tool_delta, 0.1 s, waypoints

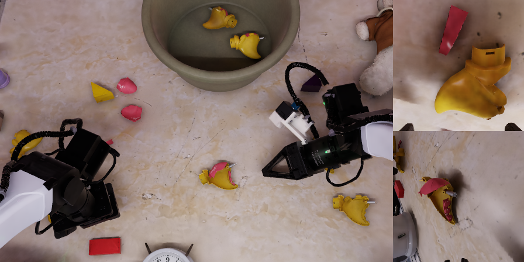R 113 801 250, -81 57 -12, 51 79 33, 10. L -237 815 163, -1 100 -4, 94 3 34, 73. Camera 850, -4 92 39, 100 4 0

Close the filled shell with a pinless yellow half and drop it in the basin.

R500500500500499500499 L506506514497502500499
